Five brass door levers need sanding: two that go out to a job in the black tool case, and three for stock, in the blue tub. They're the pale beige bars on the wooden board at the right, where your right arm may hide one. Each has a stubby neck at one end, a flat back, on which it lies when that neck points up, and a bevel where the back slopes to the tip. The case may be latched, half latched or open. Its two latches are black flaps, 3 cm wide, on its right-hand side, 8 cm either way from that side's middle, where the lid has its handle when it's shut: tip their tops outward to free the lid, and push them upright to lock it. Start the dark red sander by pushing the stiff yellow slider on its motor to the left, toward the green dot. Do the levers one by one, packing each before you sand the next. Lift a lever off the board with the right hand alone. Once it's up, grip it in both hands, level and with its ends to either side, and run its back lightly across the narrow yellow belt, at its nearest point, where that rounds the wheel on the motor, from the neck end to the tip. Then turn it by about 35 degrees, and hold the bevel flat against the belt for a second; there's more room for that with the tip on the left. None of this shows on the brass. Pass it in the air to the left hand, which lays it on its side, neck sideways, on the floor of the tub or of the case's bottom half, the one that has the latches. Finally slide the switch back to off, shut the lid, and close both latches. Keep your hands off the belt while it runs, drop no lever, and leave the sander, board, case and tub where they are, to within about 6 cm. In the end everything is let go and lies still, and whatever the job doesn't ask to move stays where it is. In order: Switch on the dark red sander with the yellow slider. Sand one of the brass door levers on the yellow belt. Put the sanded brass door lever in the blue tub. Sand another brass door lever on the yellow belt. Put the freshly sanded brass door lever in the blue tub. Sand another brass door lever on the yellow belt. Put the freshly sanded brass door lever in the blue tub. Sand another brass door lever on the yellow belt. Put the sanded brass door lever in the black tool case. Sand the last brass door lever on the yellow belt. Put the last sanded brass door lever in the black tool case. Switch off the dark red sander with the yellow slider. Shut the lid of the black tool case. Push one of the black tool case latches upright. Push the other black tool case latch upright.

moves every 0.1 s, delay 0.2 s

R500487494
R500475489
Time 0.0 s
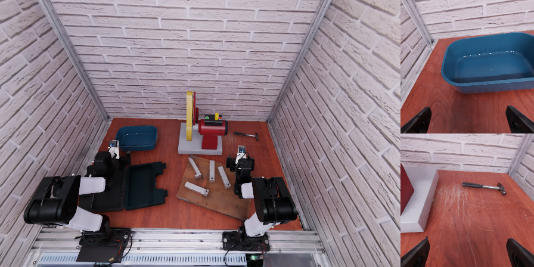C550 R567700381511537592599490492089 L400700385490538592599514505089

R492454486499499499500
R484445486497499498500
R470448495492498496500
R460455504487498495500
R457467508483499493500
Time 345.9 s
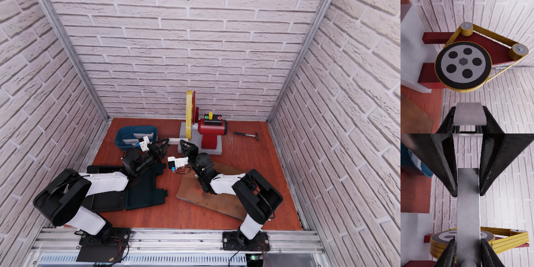C550 R487665378447502585498400501027 L473668380561500579501400499027

hold
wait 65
L500500500500500500514
L501500500500500500506
hold
hold
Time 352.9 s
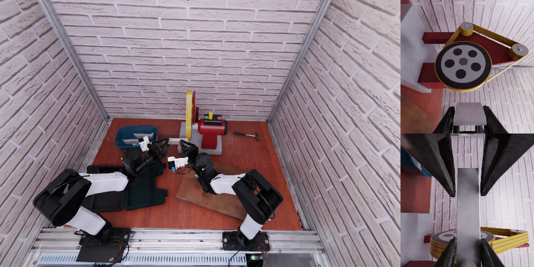C550 R486665378447502585498400501027 L473668380561500579500400500035

hold
hold
hold
L500500499
L500500497
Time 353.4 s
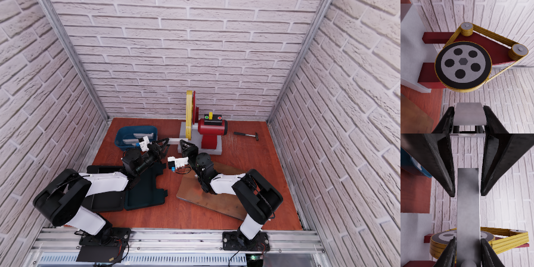C550 R486665378447502585498400501027 L473668380561500579500400500034

L500500497
L500500498
L500499498501500500495
L500498498501500500495
L500499498501500500495
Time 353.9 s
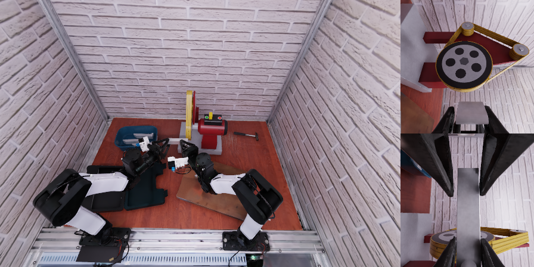C550 R486665378447502585498400501027 L472669379561500579501400500034

L500499499500500500495
L500500499500500500495
L500500499500500500495
L500500499500500500495
L500500500500500501509
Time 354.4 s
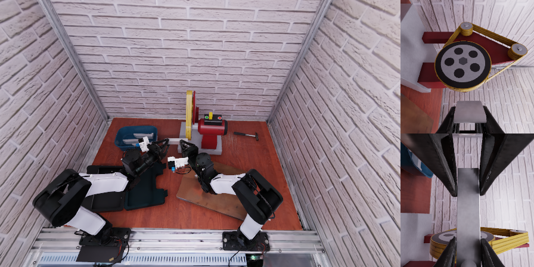C550 R486665378446502584498400501027 L472668379561499579500400499027

hold
hold
hold
hold
hold
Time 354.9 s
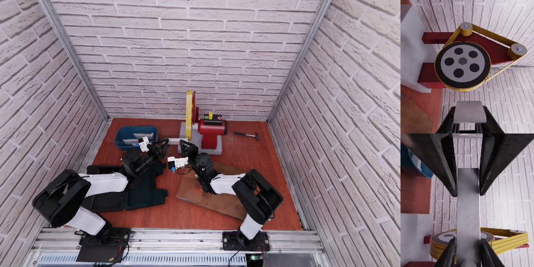C550 R486665378446502584498400501027 L472668379561499580500400499027

hold
hold
hold
hold
hold
